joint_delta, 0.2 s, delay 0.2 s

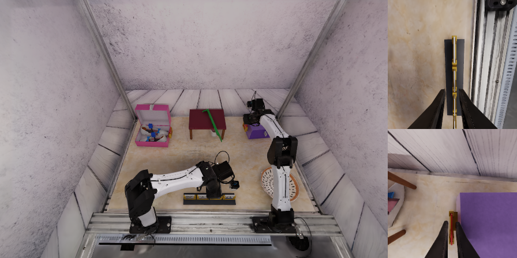R joints 3 137 127 -44 -2 -2, 607 -280 122, 60 4 -80, 8 -100 0, 13. L joints -67 95 73 -54 5 23, 129 -23 111, 2 -25 -97, -100 0 -2, 23. Camera -139 71 902, 65 2 -76, 0 -100 -2

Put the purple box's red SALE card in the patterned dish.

R502498504483498498499 L497511471540506498499
